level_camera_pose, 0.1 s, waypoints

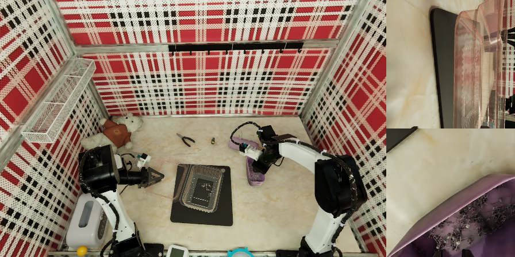R 262 832 483, -17 98 13, 63 1 78, 16. L -176 850 452, 91 39 17, 41 -91 -11, 47. Camera 899, -2 75 66, 100 3 0
R566708371483598513563501578016 L456712363591539517541409489047

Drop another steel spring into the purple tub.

R565709372482598513563501578017 L456713363591539517541409489048
